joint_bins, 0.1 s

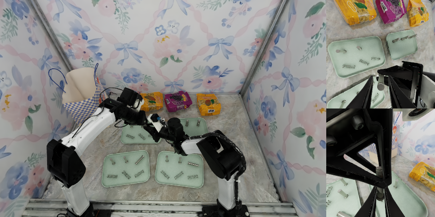R joints 33 111 53 49 -29 -3, 387 43 152, 46 88 -15, 88 -47 -4, 16. L joints -29 108 102 -55 10 -19, 396 56 189, 31 -38 -87, -26 -92 31, 32. Camera -103 -56 878, 64 1 -76, -3 -100 -3

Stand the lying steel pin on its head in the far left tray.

128 128 128 128 128 128 0 128 130 130 126 128 128 0
